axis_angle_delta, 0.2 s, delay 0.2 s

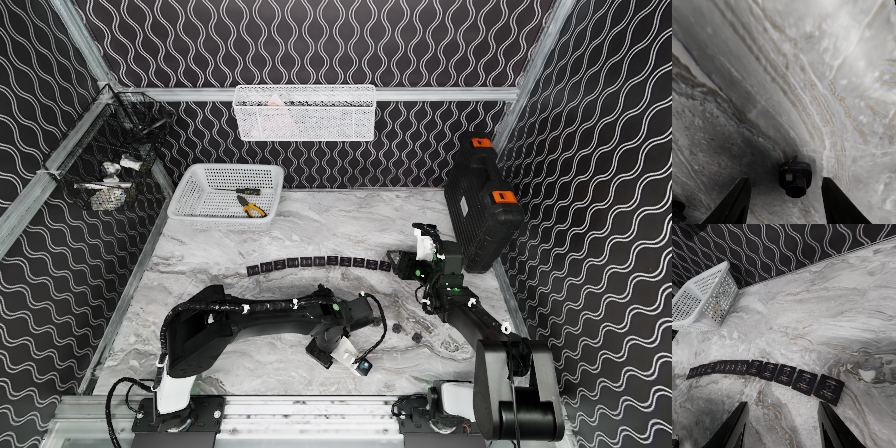R 362 -227 143, 76 47 -44, 23 -84 -50, 50. L 142 -41 27, 1 0 -100, -82 57 0, 51. Camera -125 -62 879, 63 0 -78, 0 -100 0

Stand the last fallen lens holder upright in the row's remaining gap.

right position: 0.0 0.0 0.0; rotation: 0.95 0.02 0.31 0.1; gripper: 5.0
left position: -0.4 0.9 -1.3; rotation: 0.54 0.44 0.72 1.4; gripper: 5.2
